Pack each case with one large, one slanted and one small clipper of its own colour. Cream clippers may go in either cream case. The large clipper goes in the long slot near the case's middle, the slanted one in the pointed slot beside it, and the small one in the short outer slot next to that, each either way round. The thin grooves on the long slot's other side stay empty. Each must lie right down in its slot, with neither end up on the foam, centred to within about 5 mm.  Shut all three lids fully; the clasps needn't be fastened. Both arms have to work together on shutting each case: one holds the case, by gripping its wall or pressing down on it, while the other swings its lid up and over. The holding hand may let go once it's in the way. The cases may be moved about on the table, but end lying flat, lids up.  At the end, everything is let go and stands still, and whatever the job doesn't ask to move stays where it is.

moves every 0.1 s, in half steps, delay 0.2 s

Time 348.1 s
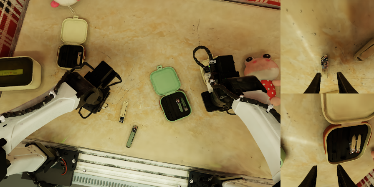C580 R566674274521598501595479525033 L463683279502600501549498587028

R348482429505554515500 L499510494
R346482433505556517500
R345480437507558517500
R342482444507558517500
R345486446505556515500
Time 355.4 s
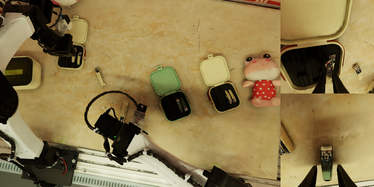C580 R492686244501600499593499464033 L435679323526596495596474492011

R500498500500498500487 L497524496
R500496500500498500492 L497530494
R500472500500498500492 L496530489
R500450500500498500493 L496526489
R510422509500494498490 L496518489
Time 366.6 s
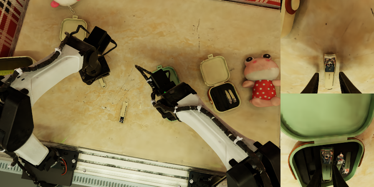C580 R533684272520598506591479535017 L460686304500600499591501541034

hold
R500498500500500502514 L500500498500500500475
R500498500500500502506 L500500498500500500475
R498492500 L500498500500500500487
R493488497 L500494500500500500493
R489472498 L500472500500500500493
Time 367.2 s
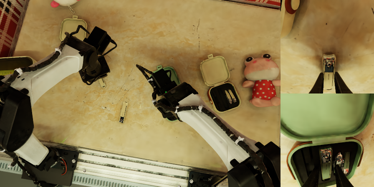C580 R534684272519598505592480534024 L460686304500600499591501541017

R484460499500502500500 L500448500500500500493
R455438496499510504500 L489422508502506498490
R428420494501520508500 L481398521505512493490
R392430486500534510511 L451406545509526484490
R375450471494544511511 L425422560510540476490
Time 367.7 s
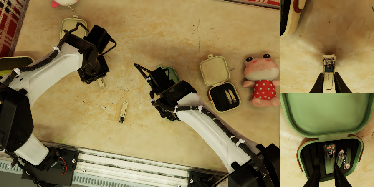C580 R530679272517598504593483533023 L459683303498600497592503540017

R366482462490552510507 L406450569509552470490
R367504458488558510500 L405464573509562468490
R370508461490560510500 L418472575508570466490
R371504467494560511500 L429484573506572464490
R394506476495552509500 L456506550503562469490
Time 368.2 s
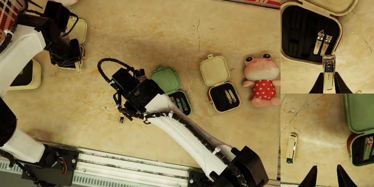C580 R502671269506600502599494511033 L438673317509600501597491523017

R419512479497544507500 L479518530502550473490
R459526487496532501500 L505520507501536480490
R479534495497522496500 L521516506503524483490
R488530502499512496500 L524500508506514487490
R492524501500506498500 L520494511506508489490
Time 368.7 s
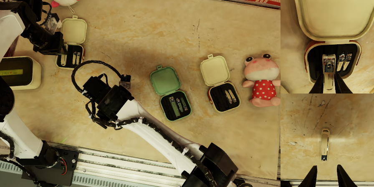C580 R485673265500600499599500486033 L426679324520598495598480497017

R492516501 L519492507505506491490
R494512501 L517494507505504491490
R498512500 L517494507505502491490
R498512500 L519494505505502491490
R498512500 L517494503503502491490
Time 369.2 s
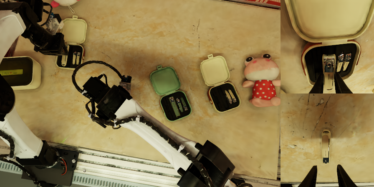C580 R484675265499600498598501483033 L427679325522598495597478493017

R500512498 L513494502501502494490
R500510500 L509492503
R498504500 L505494503
L503494504
R498498502 L501494506
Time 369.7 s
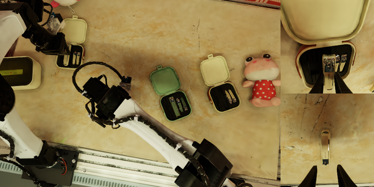C580 R484677265500600498598499482033 L428679325525597495596474492017

R499496504 L499494506
R499496506 L499494506
R499496504 L499496504
R499496504
hold
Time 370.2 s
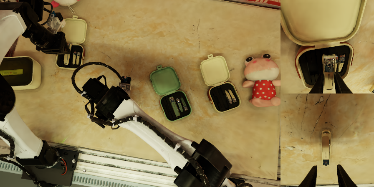C580 R484677265500600498598499482033 L429678325526597496596474492017

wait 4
R502508502 L497504496
R503516506 L497508492500500502490
R505532507 L497512494
R508548509 L499518492
R509552505 L497522492
R509550503 L497526492
R506536501 L497522494
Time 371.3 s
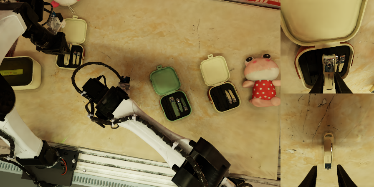C580 R483680266500600499598500482033 L429679325526597496596474492017

R507524503 L497522494
R506516501 L497518494
R510514498 L497518492
R512512498 L497516492
R512512498 L496516490
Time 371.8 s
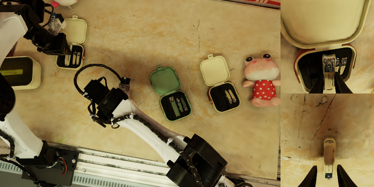C580 R483684266500600500598500482033 L429680326526597497596474491017

R512512498 L497514492
R512510498 L497510494
R508506497 L498506498
L498504498
hold
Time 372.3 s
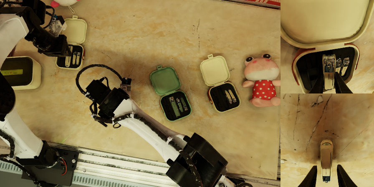C580 R484685266501600499598499482033 L429682325525597496596474491017

hold
hold
R498498500500500500476 L500496502
R498500500500500500476 L501490504
R498496500500500500487 L501490504
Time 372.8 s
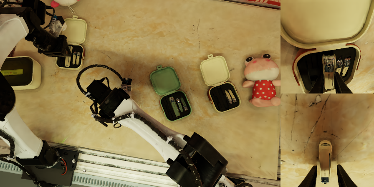C580 R484686266501600499598499483033 L429682325525597496596475491017

R498494500500500500493 L499490508
R498472500500500500493 L499490508
R498448502500500500493 L499494508
R505424503 L499496508
R511406504 L499498508
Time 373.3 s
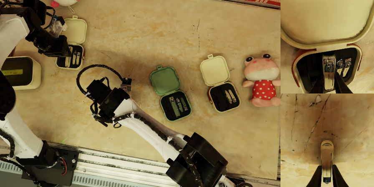C580 R484685266501600499598499483017 L429683324525597496596475492017

R535420502502494498490 L499498508
R556428505502492498490 L501498508
R587440511503486495490 L501498506
R614454513503482493490 L501498506
R641464516503478491490 L501498506
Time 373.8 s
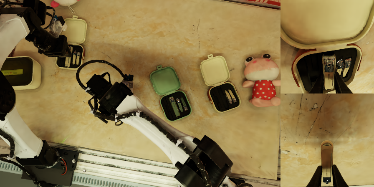C580 R487678267503600497599497484017 L429683324525597496596475492017

R652468523505472491490 L499498506
R657468528509468490490 L501498504
R656468534511464492490 L500496502
R658472534511462492490 L501494504
R660474535510460490490 L501492504
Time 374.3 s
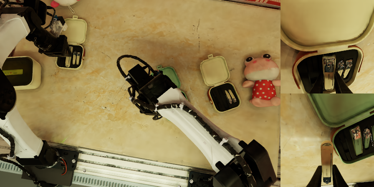C580 R519675269511599494599489495017 L429683325525597495596475492017

R660476535510458490490 L501492504
R660476535512456488490 L501494504
R656478534512458488490 L500494502
R652478535512458486490 L500494502
R632478534512460488490 L500496502
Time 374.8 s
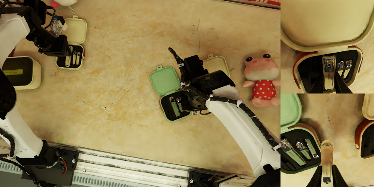C580 R550674273516599496598484509017 L429683325525597496596475492017

R615478531512462488490 L500496502
R586484528510468490490 L500496502
R563488526511472492490 L500496500
R538504520511478494490 L500496500
R523522516510486496490 L500496500
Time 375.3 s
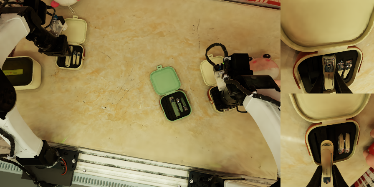C580 R577674276522597500595478524017 L429683325525597496596475491017

R511520514510490496490 L500496500
R505512517510494498490 L500496500
R501504518510496498490 L500496500
R502500514508498499490 L500496500
R502498510 L500496500
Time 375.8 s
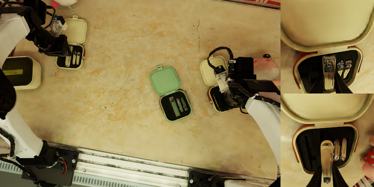C580 R582678277524597504592477532017 L429683325525597496596475491017

R501496508
R501496508
R501496506
R501496506
R501496504
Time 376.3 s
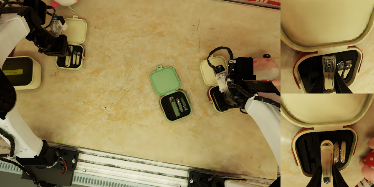C580 R582679278524597506591476533017 L429683325525597496596475491017

R500496502
R500496502
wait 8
R500504502 L498500498
R500512502 L493500497
R500518502 L495500497500502502490
R500524500 L500502498
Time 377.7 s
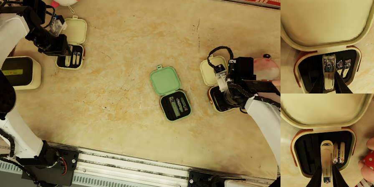C580 R582679279524597507591475532017 L429683325525597497596475491017

R500522498 L502502498502504510490
R500522498 L499504496501502516490
R500520498 L503506495501502518490
R499518496 L503506495501500518490
R499518496 L498508498500500514490
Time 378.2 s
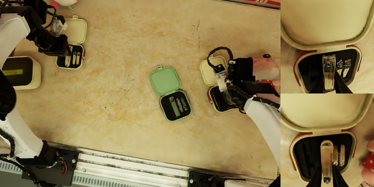C580 R582680280524597509591474532017 L429682325522598496597478490017

R499518494494502501490 L494506499500498510490
R499518494494502501490 L492506499499498508490
R499514494494502501490 L494506499499498506490
R499508496 L494506499
L496506499
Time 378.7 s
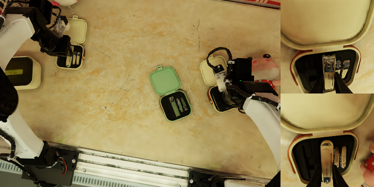C580 R582682280524597508591475532017 L430683325517599497598483489017

L498506498
L499506496
L499504496
L501504496
L502504498
